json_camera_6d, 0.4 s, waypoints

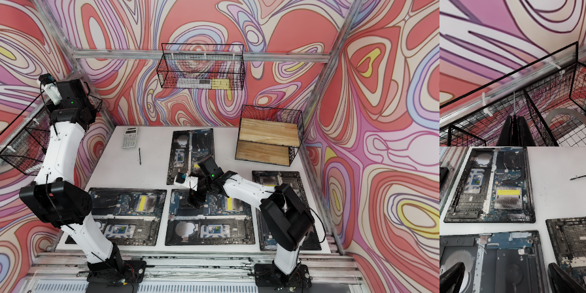R -143 195 789, -79 38 47, 2 -76 65, 93. L -605 -140 683, -92 -13 37, 38 -54 75, 4. Camera 846, 1 -64 -77
{"right": {"position": [-0.143, 0.195, 0.789], "rotation": [-0.607, -0.528, -0.594, 0.021, -0.758, 0.652], "gripper": 0.093}, "left": {"position": [-0.605, -0.140, 0.683], "rotation": [-0.103, -0.831, -0.547, 0.378, -0.542, 0.751], "gripper": 0.004}}

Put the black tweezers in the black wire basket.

{"right": {"position": [-0.143, 0.196, 0.789], "rotation": [-0.607, -0.528, -0.594, 0.020, -0.758, 0.652], "gripper": 0.094}, "left": {"position": [-0.605, -0.140, 0.687], "rotation": [-0.104, -0.837, -0.537, 0.378, -0.533, 0.757], "gripper": 0.000}}
